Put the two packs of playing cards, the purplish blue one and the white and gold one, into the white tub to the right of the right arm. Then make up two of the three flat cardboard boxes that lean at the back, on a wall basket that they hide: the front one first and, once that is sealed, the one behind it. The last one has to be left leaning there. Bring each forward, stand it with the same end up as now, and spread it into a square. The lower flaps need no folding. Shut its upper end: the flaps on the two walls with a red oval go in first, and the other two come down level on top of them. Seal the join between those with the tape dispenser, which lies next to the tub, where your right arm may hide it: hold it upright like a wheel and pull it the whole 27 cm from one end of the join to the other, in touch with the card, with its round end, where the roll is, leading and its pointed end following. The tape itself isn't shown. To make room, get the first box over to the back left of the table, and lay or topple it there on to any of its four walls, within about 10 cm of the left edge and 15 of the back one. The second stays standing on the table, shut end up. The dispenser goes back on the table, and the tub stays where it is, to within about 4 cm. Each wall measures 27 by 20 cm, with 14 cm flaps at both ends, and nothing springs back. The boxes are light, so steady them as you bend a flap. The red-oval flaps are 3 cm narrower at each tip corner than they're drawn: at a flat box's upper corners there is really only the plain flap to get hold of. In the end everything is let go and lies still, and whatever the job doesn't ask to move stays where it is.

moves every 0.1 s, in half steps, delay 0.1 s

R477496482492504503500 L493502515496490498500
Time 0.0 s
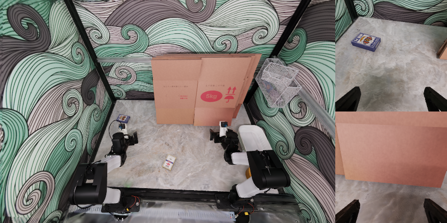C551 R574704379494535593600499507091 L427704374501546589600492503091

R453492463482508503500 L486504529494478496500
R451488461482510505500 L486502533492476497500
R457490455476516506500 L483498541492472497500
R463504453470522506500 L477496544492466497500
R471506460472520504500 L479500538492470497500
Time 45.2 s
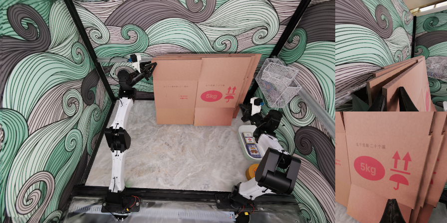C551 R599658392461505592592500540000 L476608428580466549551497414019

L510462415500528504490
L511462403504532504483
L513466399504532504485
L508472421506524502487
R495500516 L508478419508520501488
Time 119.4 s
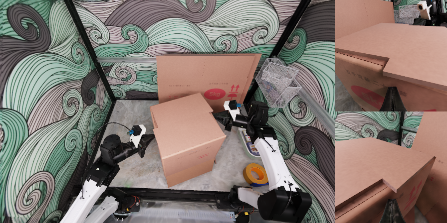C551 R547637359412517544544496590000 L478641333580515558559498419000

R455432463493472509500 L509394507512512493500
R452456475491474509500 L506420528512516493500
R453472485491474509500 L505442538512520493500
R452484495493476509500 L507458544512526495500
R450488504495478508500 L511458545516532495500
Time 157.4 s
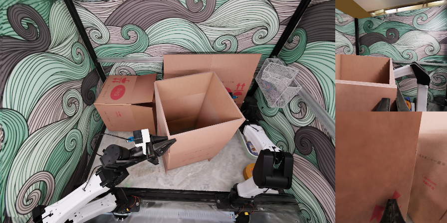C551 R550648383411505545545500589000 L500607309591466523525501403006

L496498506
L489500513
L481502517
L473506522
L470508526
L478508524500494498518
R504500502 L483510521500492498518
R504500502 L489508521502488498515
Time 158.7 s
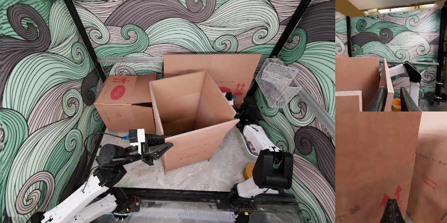C551 R549648383411505545545500589000 L497607306593466513514500401023

L497496510500494498500
L497496514500492498500
L495494516500490498500
L495494516500488498500
L495494516500488498500
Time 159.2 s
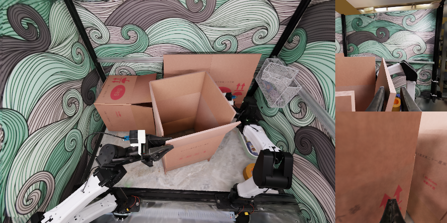C551 R549648383411505545545500589000 L497607305594467510511500401023

L495494516500488498500
L497496516500490498500
L497496512500492498500
L497496508
L496496504
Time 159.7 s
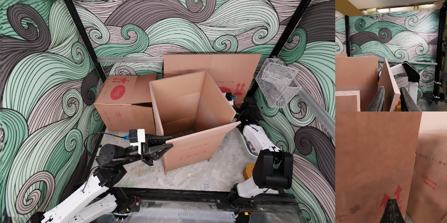C551 R549648383411505545545500589000 L497607306593466514514499401023

hold
hold
hold
R508484503498500496500 L471500492
R517470507495502492500 L441500488500498502500
R517466507495502492500 L443502484
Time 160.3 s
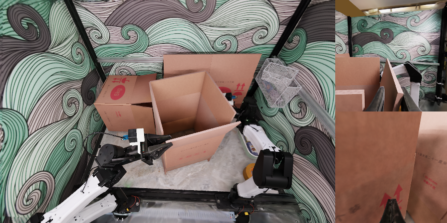C551 R549648383411506545545501589000 L494606307593466516517500401023

R518454503495502490500 L441514492497500508500
R522456494491504491500 L444532506491498517500
R520462495491504493500 L459542521485498519500
R519452481494504494500 L466538523483498521500
R518444469492504495500 L474536530484498523500
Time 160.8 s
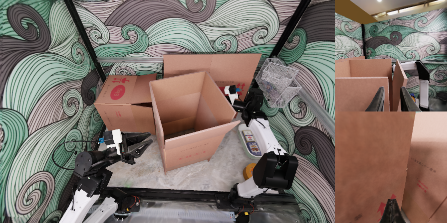C551 R552638384412510546546499589000 L479604308591467525528505404023

R517428461494506494500 L469532544484490525500
R517412451500506496500 L474528558482490527490
R514414443498506498500 L481530572480490529490
R512422445496506498500 L484532581478490530494
R512426449494506500500 L486536587478490530486
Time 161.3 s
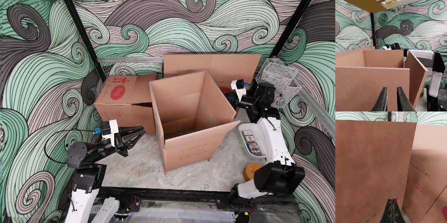C551 R556624377414513550550498587000 L472604319590481538540505408014

R510428449494506500500 L488536589478490528486
R510430449494506500500 L488534589480488528500
R507448459 L493534567483492521500
R477474458494490496500 L524536548485506519500
R449500456491476493500 L553538536487520519500
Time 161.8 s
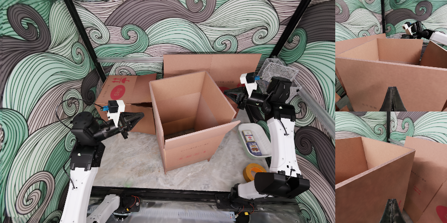C551 R558611370416513553553498585000 L470607336588499547547502412000

R445508462491474491500 L556526524493524515500
R435520463489468489500 L562528526493524517500
R431532463485464487500 L566538531489522519500
R446530470487470489500 L557526518493518517500
R441538466485468487500 L558534520491514521500
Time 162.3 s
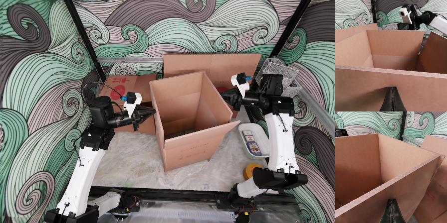C551 R546610364410521538538496592000 L482611343593511534534502406000

R439548464485468483500 L560546524490508525500
R448540470487472485500 L550544521489506521500
R450554470487476483500 L550562523488504525500
R452564471486478479500 L548572523486500529500
R452562473489480481500 L550570521486500527500
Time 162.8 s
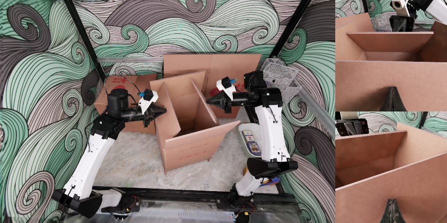C551 R535616359407531521521496598000 L492615346593523528528503404000

R459570483487484481500 L543580519486500527500
R471568490489490483500 L529582516486498525500
R477566492489492485500 L523574514488498523500
R486546495495494488500 L517556511491498517500
R492532495499496492500 L513552509491500513500
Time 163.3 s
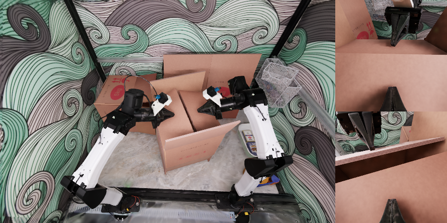C551 R528629356410542510511501599000 L500626349589538526528503404000

R495522492502498494500 L511548507493500511500
R495524492 L511550507491500511500
R495518492502498496500 L513554507491500511500
R495514492 L513558507489502511500
R493512492502498496500 L513560507489502511500
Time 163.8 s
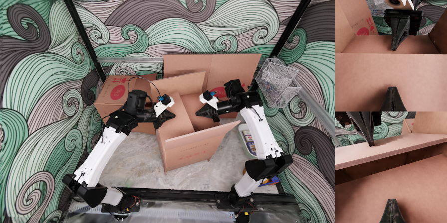C551 R527634356411545509510501599000 L501628349587541528528505404000

R493514490 L513558507489502511500
R493512490 L510556505489500509500
R495506490 L508550505488500507500
R497498490 L506544504488502507500
R497494490 L506534504490502505500
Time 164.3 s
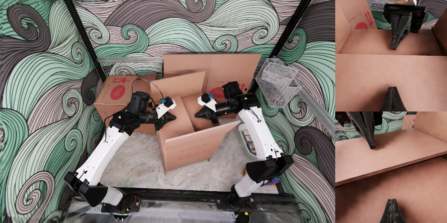C551 R526637356412547509510499599000 L502633350585544527528504404000

R497494490 L506532504490502505500
R497494490 L506530502490502503500
R497494490 L506530502490502503500
R499494490 L506528502492502503500
R499496492 L506522500492502503500
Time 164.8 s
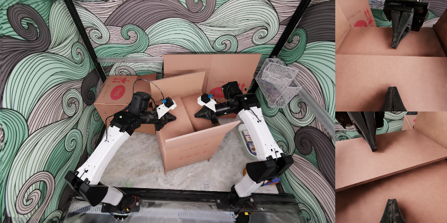C551 R526637356412547509510499600000 L502635350585546526528503404000

R500498494 L504512498
L504502498
L502498496
L502496496
L502496496
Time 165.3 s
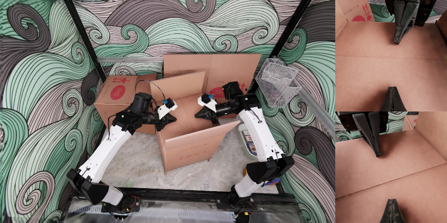C551 R526637355412547509510499600000 L502637350584548525528501404000

L502496496
L502496496
L502496496
hold
L500496498
hold
L500496500
L500496502
L498496502
R529472520501504508500 L471466486504504494500
R559440538503508518500 L444436470505508488500
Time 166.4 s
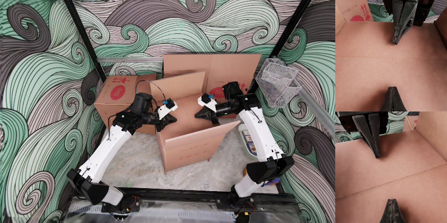C551 R526636355412547508509500600000 L502637349585548523527500404000

R574432555506514522500 L430424451509506481500
R572448557504516524500 L425418433515504479500
R560466548500516522500 L434428416515504479500
R554472554500518522500 L440454416511500479500
R557472564504520522500 L443476426507496481500
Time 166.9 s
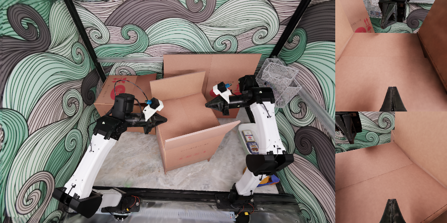C551 R539626364408535520520498598000 L490625340590537525526502403000

R559472572506524522500 L447484432505492482500
R560478576506524522500 L447474436507490479500
R560476578505526520500 L447468436509488479500
R546468557509520515500 L458474451507492483500
R540456555513518515500 L466476448507496483500
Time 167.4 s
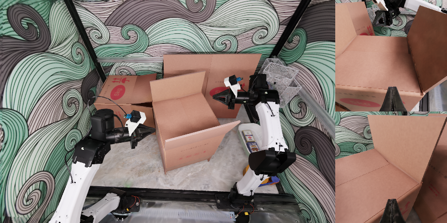C551 R550625377409523534535503594000 L479622326591526531532501405000

R534452558515518517500 L470480444505498484500
R519452571515512519500 L485482431501506486500
R506450582518508521500 L500478418501514486500
R501454566517504515500 L507482435501516490500
R493468575513500515500 L514490437499518492500
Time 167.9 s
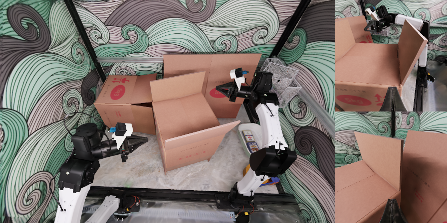C551 R554618388410511541542502591000 L475616312594515531531503405000

R484478585509498517500 L517490435497520492500
R485482575509498513500 L516492443500516494500
R483472577511498515500 L514484437501516492500
R481458576515498517500 L516482437501516492500
R483452569517500515500 L514484443501512492500
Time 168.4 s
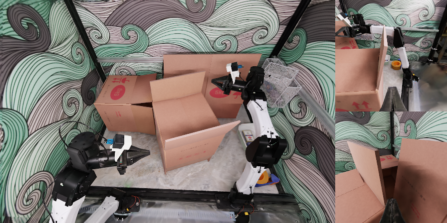C551 R550618401407502537537505593000 L478614298598511515515500401000

R481460566515500515500 L517482455503506492500
R482464563513500515500 L522484468503498492500
R485468547511502513500 L534486494502486494500
R486478533509502511500 L538488521502472494500
R487484517505502508500 L548488553504456494500
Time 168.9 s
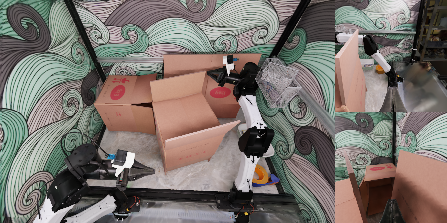C551 R545613411405493532532502595000 L484612283600508497497500400000

R485482513506504506500 L559490572502448494500
R483484513504502506500 L576492579502442494500
R479490514504502506500 L582492584502438494500
R485494517504504506500 L561488574501444492500
R485496517502504506500 L557480574503444488500
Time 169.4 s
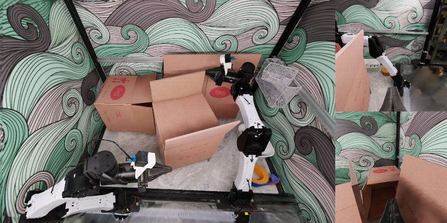C551 R541611409404491528528501596000 L498613286599511512512501401000

R483498519502502506500 L557472570503446486500
R479498520502502506500 L569470561503448484500
R485498521502504506500 L548472551503458486500
R485496519502504506500 L544462551503456484500
R485492517502504506500 L544450551503456480500
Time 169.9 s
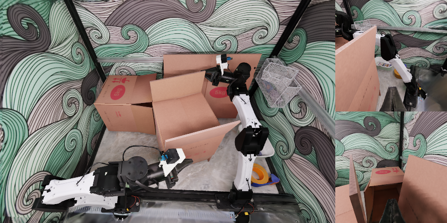C551 R536611409404490524524501597000 L514618294593514534534504406000

R481492517502502506500 L556440548502454478500
R485494517502504506500 L539452541503462480500
R485496517502504506500 L539460541503462482500
R483498517502502506500 L541456543503460482500
R479496518502502506500 L559452546503456482500
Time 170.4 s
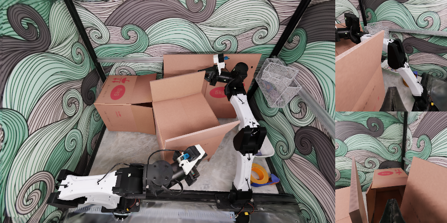C551 R532610408403489521521501598000 L527616299585510551551505414000

R483498519502504506500 L541462537501464484500
R483498517500504506500 L537470539501464486500
R485496517502504506500 L537466545499460486500
R481494517502502506500 L556458550501458484500
R485496519502504506500 L539472539499466488500
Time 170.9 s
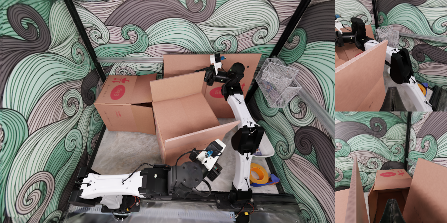C551 R528610407402489517517500598000 L540613304575507566566504425000

R491498515500506504500 L516484553499472492500
R497498512500508502500 L499478570497474492500
R499500508498508502500 L490468587495478492500
R500498504500508500500 L485478599494480498500
R504494500500510500500 L483496595492486505500
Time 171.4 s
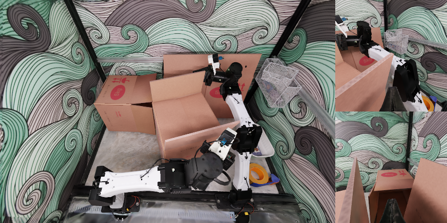C551 R526611407402489516516502599000 L546610314566506575575501434000

R507480491504510500500 L486504587492492507500
R507470487508510501500 L486518585487496513500
R507466487510510501500 L482530589483498517500
R507466491510510503500 L482534580481500517500
R508468493510510503500 L481554572477504522500
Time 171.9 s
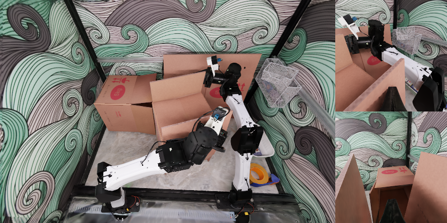C551 R526614407402491517517505599000 L543610332562513577578500437000

R506468494508510503500 L481568566474508526500
R506466496510510503500 L482574559474510528500
R506468496508508503500 L483586547476512528500
R506472498508506503500 L488590529478512526500
R504480500506504502500 L491586519479512522500
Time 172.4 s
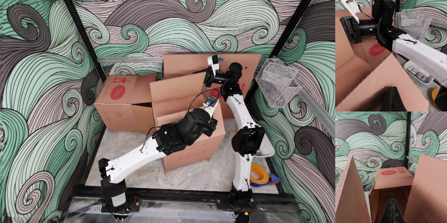C551 R526612406402491519519503598000 L540619344564530571574500433000

R502490502 L493570513485508517500
R502494502 L493558509489506515500
L492548507491504511500
L490544505493504511500
L488538507495502508500
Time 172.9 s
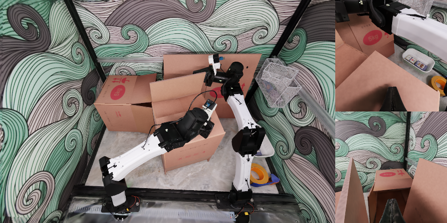C551 R526609406403490520520501598000 L540630345565541564570500429000

L488528507496502506500
R500504502 L488520505
R500504502 L486512505500502504500
R500504502 L486518505
R498504502 L486520505499502508500
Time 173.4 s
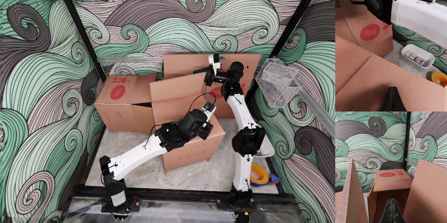C551 R527609406403489520520500598000 L540634345566544561569499427000

R500504502 L486520505499500508500
R500504502 L486520505499500508500
R500506504 L486520505499498508500
R498506502 L486520505499498508500
R498506502 L486520505499498508500
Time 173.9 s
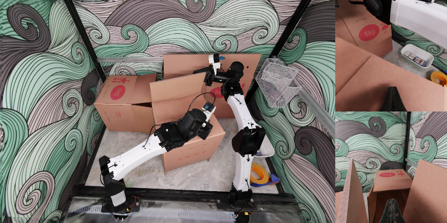C551 R527609406403489520520500598000 L540634345567544560568499426000

R500506502 L486520505499498508500
R500506504 L486520505499498508500
R500504502 L488520505497496508500
R500504502 L490518505497496508500
R500504502 L492518505497496508500
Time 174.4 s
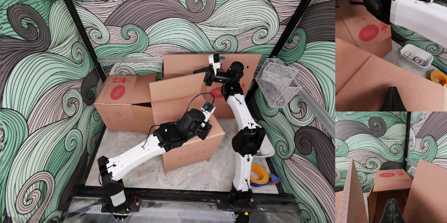C551 R527609406403489520520500598000 L539634345567543560567499426000

R500504502 L494516504498496506500
R498504502 L494516504498498506500
R498504502 L494516504498498506500
R500504502 L494516504498498506500
R500504502 L494514504498498506500
R500504502 L494514504498498506500
R500504502 L494514504498498506500
R500504502 L494514504498498506500
R500504502 L494514504498498506500
R498504502 L496514504496498504500
R500504502 L496514504496498504500
R500504502 L496514504496496504500
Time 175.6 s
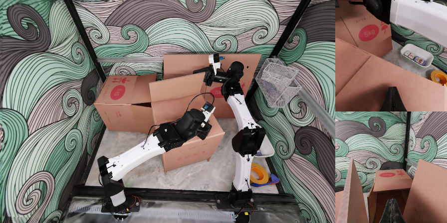C551 R527609406403489520520500598000 L539634345567544560567499426000

R500504502 L496514504
R498504502 L498514504
R498504502 L498514504
R500504502 L498514504
L498514504
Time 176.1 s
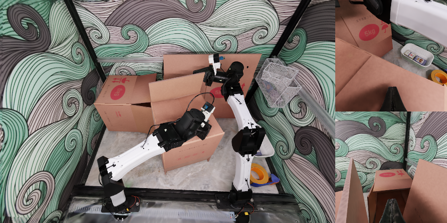C551 R527609406403490520520500598000 L539634345567544560567500426000

L498514504
L498514504
R504502478500502496500 L498514504
R509506455497504490500 L498514504
R513508435495504484500 L498512504
R516486413503504482500 L498514504
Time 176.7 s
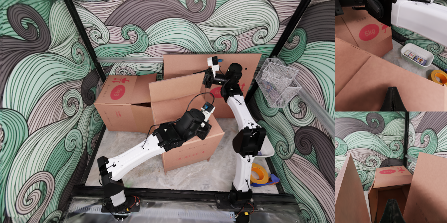C551 R527614405403493522521505598000 L539634345567544560567500426000

R518476411507502479500 L500514504
R514484417504498478500 L500512504
R513498429502496476500 L500514504
R511506433498496474500 L500512504
R511520433494498470500 L500512506
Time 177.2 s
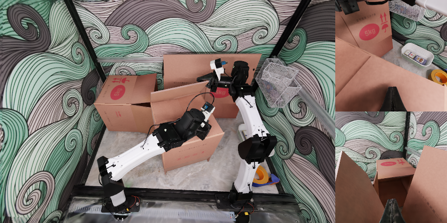C551 R531613395403505525525500597000 L538634345566545560567500426000

R512542439488502469500 L502514506
R512576445479506461500 L502514506
R514596447475512456500 L502514504
R511600453477508458500 L502512504
R507596457481502461500 L502512506
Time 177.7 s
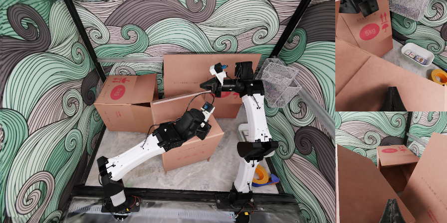C551 R534618386408525529529497596000 L538634345566545560567500426000

R501576458486496467500 L502512506
R499548462492494476500 L502512504
R498538468495494480500 L502512504
R496534474495492486500 L502512504
R496532476495492488500 L502512504
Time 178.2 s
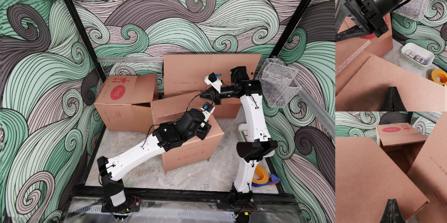C551 R535629382413542526528499596000 L538634345566545560567500426000

R495530480493492490500 L502512506
R495530482491492491500 L502512504
R495532484491490493500 L502512504
R495530486494488494500 L502512504
R495526486496488494500 L502512506
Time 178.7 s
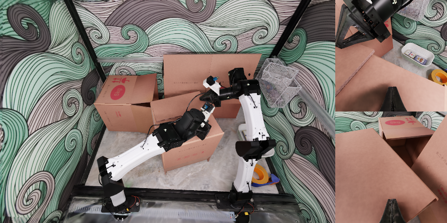C551 R535633381415547523525498597000 L538634345566545560567500426000

R495518486496490496500 L502512504
R495518488494494498500 L502512504
R495518488490496499500 L502512504
R495518488490496499500 L502512504
R495518488490496497500 L502512504
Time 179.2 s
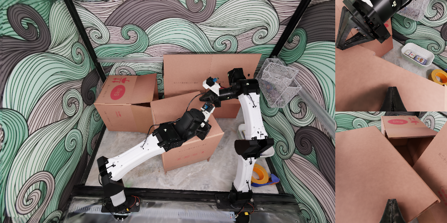C551 R535634381414547521521495598000 L538634345566545560567500426000

R495516490492498499500 L502512504
R495516490490498499500 L502512504
R495516490490498499500 L502512504
R497516490490498497500 L502512504
R497516490490500497500 L502512504
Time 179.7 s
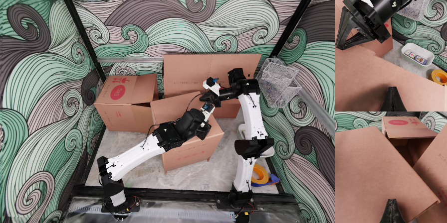C551 R535634381414546521520494598000 L538634345566545560567500426000

R497516490490500497500 L502512504
R497516490488500497500 L502512504
R497516492488500497500 L502512504
R497516490488500497500 L502512504
R497516490488500497500 L502512504
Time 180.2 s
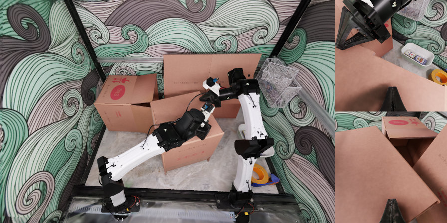C551 R535634381414546521520494598000 L538634345566545560567500426000

R497516490490500497500 L502512504
R497514490490500497500 L502512504
R503480492490510505500 L500488504502498500500
R507446491493518513500 L498464504506498496500
R534422494495530516500 L496440502507498491500
R558398496505540518500 L494418502511498487500
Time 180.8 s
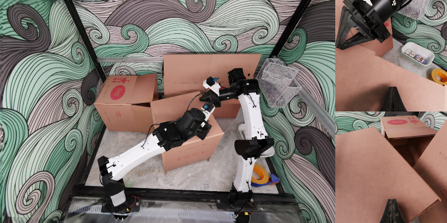C551 R535634380414546521524501597000 L538634345565547560567500426000

R586398500515542513500 L496402502515500481500
R605398505527542510500 L500388500518502475500
R607408510532538506500 L508374495522504468500
R601432509532534498514 L495364488524510464500
R599444507531530492506 L483356481525518458500
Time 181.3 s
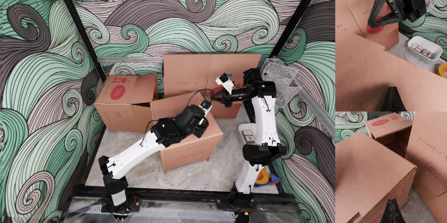C551 R550629379420548536546512588001 L533634347558553562570505429000

R598452503533530488500 L468352478525522456500
R570446501533520490500 L478348472527522452500
R542440499537510491507 L502348468527520452500
R520430503540504495507 L524362466527520454500
R534444496537506487500 L504372468525524456500
